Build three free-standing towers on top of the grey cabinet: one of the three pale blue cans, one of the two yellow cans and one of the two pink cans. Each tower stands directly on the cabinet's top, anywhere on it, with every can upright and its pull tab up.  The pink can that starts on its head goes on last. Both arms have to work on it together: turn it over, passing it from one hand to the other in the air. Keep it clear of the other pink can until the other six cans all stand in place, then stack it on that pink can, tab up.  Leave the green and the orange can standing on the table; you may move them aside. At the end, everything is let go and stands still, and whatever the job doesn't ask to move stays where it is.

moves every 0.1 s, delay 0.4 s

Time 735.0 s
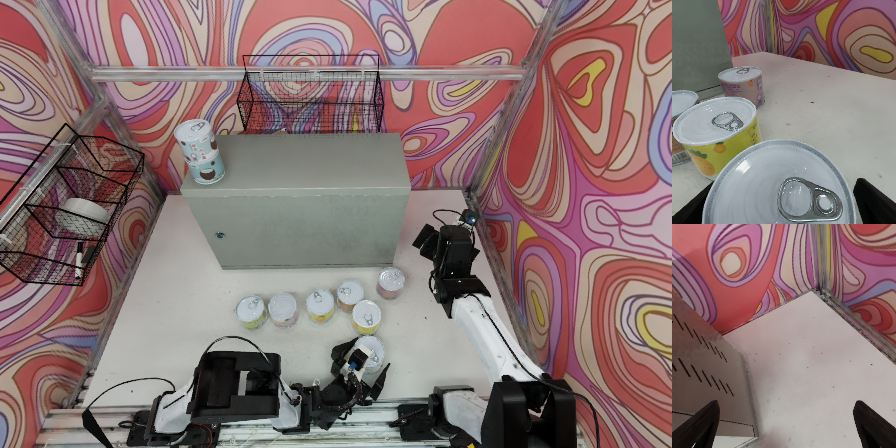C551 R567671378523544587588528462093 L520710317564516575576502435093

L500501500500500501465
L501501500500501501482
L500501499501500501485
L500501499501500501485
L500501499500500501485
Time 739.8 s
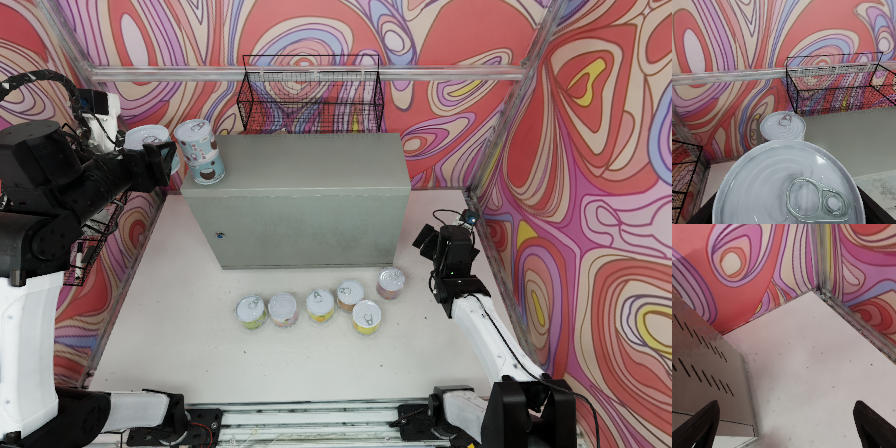C551 R567671378523544587588528462093 L420587366516521597599500484074

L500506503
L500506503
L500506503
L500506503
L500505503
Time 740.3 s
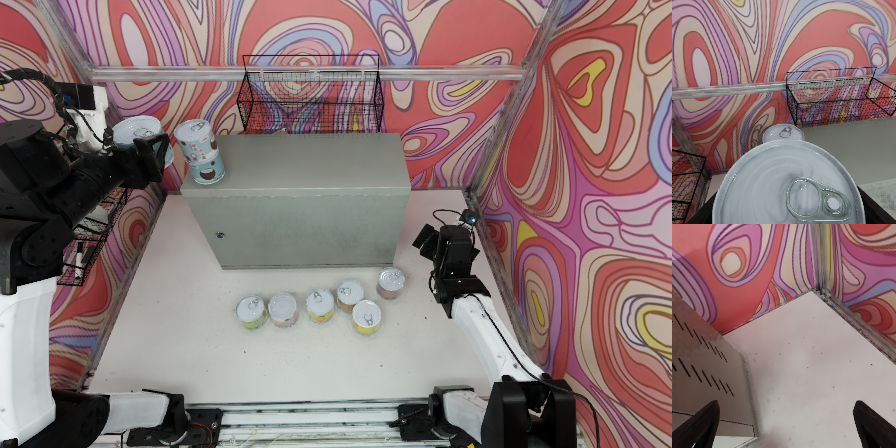C551 R567671378523544587588528462093 L419583365516515598599500484074

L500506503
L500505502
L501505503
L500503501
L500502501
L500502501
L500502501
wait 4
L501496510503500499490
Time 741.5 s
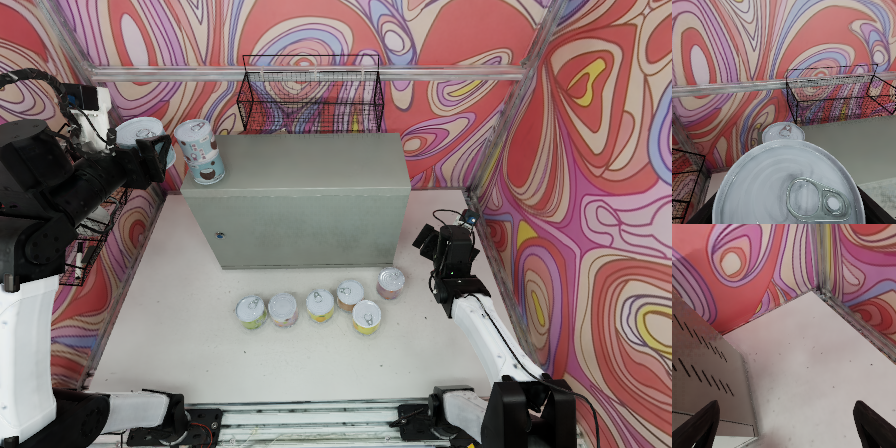C551 R567671378523544587588528462093 L419584365516516597599500484074

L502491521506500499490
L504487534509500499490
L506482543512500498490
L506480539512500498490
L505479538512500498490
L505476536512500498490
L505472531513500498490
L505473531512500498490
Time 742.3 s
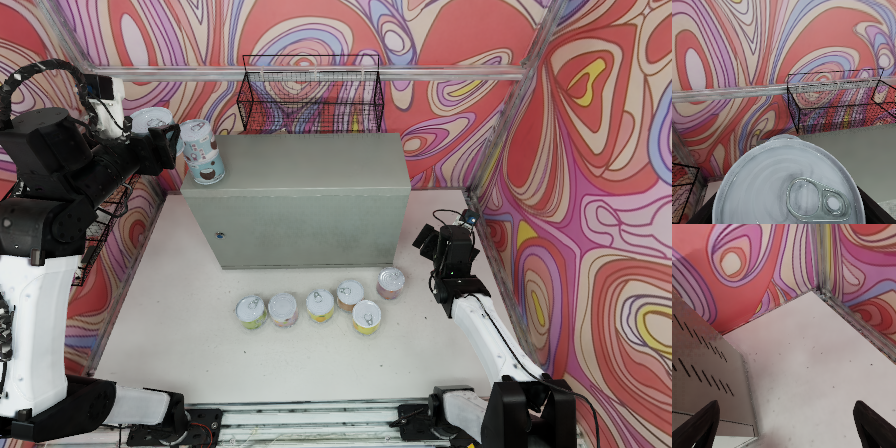C551 R567671378523544587588528462093 L421585376516514598599500484074

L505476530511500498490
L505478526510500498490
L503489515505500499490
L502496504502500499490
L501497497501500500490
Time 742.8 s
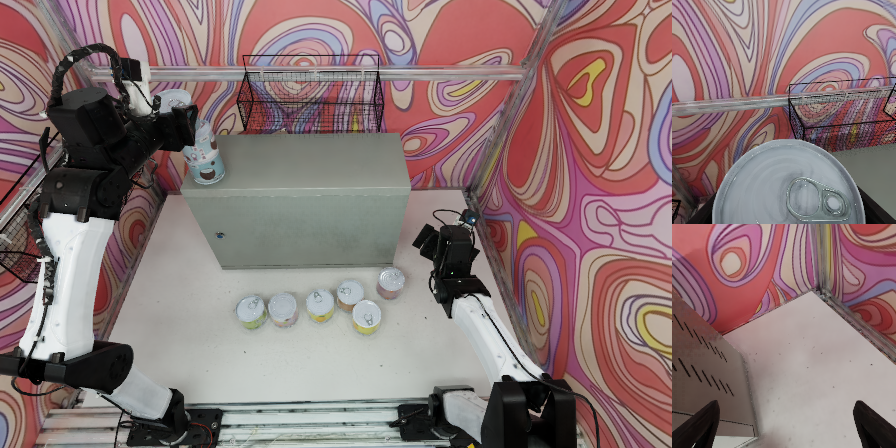C551 R567671378523544587588528462093 L423586394516511598599500484074

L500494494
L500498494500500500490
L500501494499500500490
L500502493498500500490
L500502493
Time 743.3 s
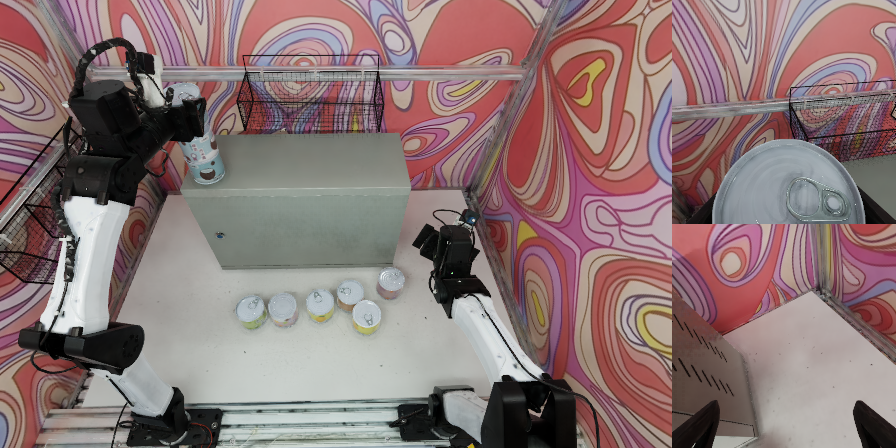C551 R567671378523544587588528462093 L424588401516511598599500484074

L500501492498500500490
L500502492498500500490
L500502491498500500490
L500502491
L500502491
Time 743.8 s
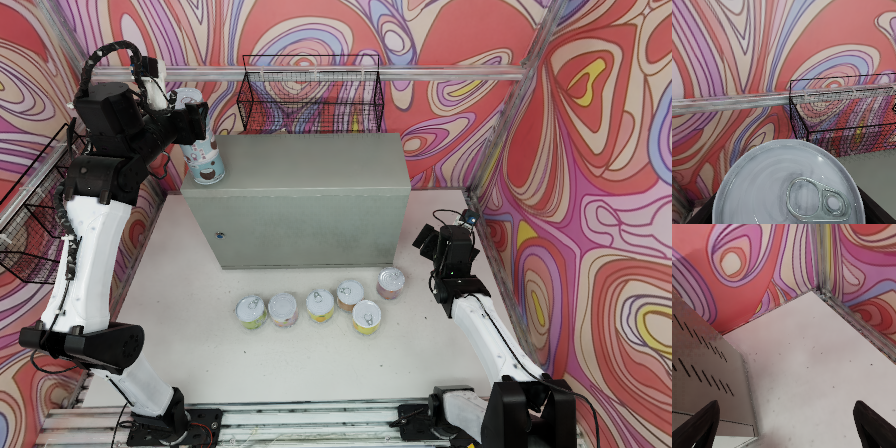C551 R567671378523544587588528462093 L424591402516514598599500484074

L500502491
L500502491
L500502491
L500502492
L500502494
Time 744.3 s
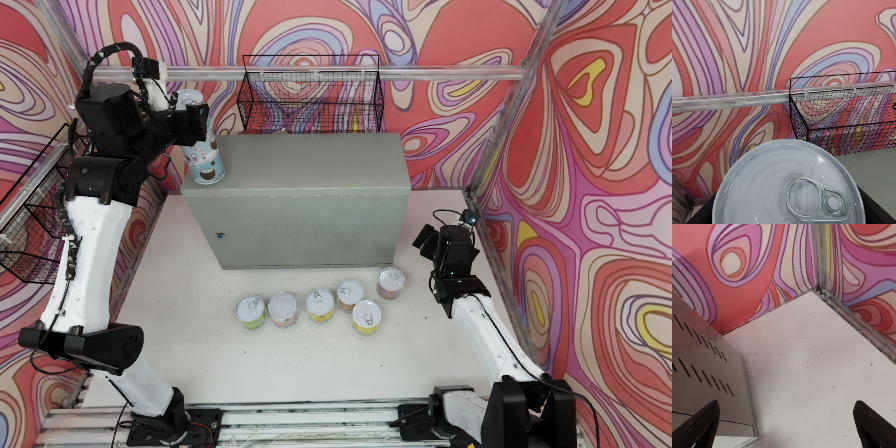C551 R567671378523544587588528462093 L425592402516514598599500484074

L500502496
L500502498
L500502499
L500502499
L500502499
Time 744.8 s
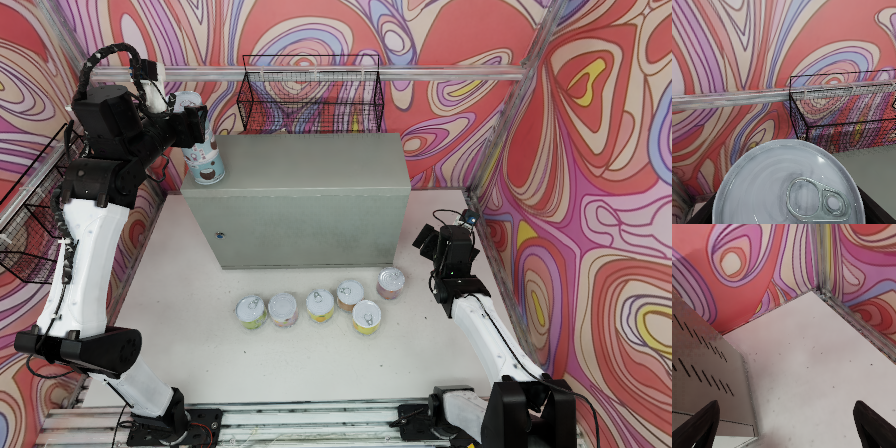C551 R567671378523544587588528462093 L424591400516515598599500484074

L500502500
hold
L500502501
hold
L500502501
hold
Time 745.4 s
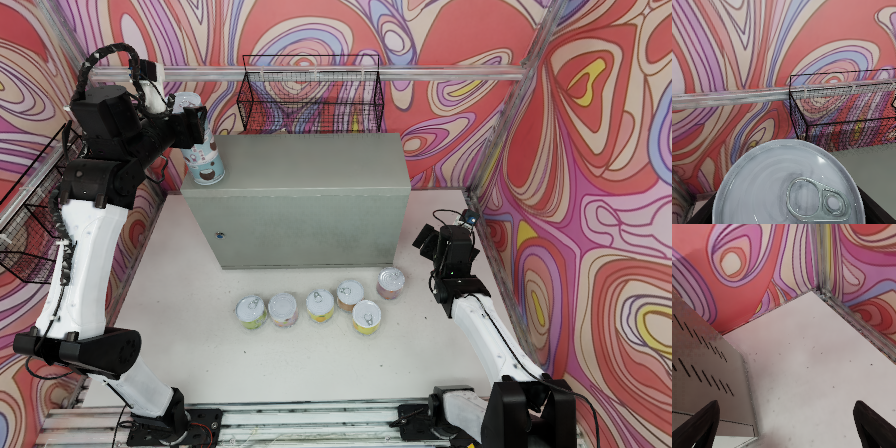C551 R567671378523544587588528462093 L424592399516516598599500484074

L499502501499500500520
L499502501499500500520
L500501501499500500516
hold
L501498501
L500497502
R496503497500495499500 L498495491
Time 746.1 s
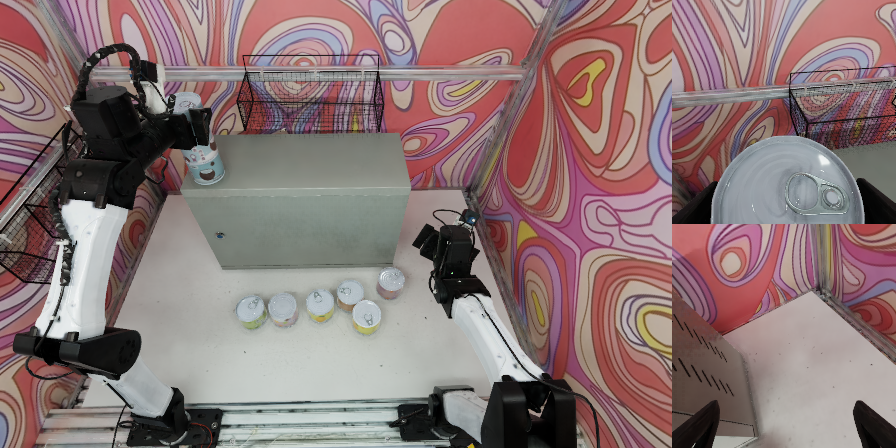C551 R567671378523544587588528462093 L424592399516517597599500484093

R491505495500491497500 L497495481
R484510490500483495500 L495494464
R479511486501476493500 L493493451
R474511484503470491500 L492492446
R469511484504466490500 L493494448
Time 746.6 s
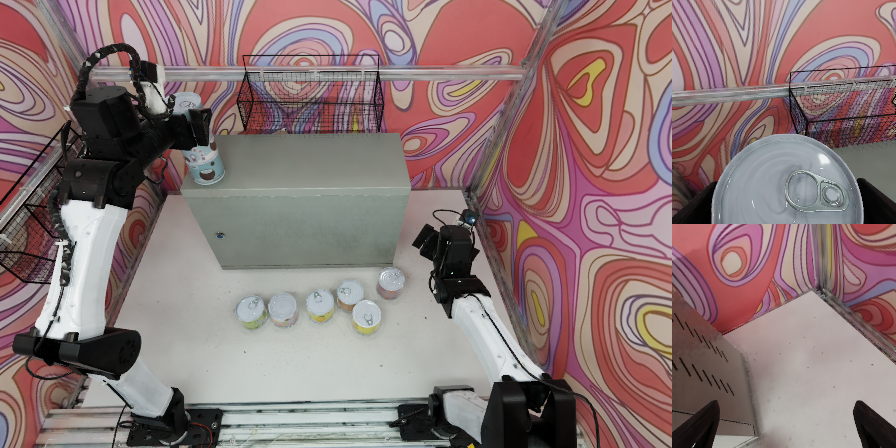C551 R566672378522544587589527464093 L424592398516517597599500484093

R464511484506463490500 L495501462
R462511484506462490500 L496509476496500501500
R461511483508462490500 L499516494494500501500
R461511482509461490500 L500519505493500501500
R461515482509462491500 L501519509494500501500
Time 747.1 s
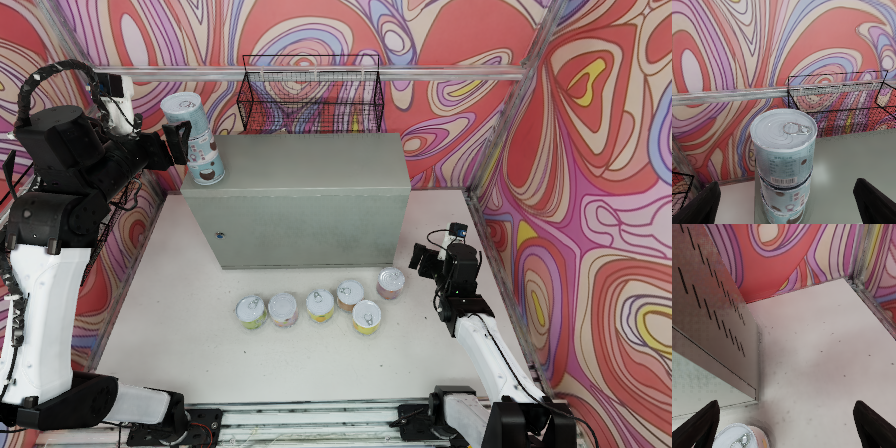C551 R560679371500545589597520490093 L421585377516512598599500484093

R462518483510463492500 L501516509495500501500
R463525486509467493500 L501515510496500501500
R467533489508471495500 L501513509496500501500
R476526493507479497500 L501511508497500500500
R483517497508486498500 L500507506
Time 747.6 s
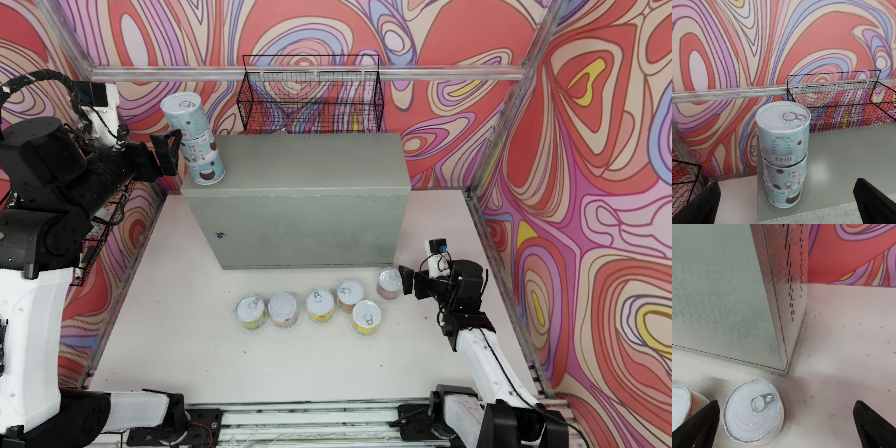C551 R549686365467542585594510531093 L420585371516513598599500484093

R489502500508491499500 L500504504
R492496500507494500500
R494496498504495500500 L500498501
R494499497502496500500 L500497500
R495502496501496501500 L500497500
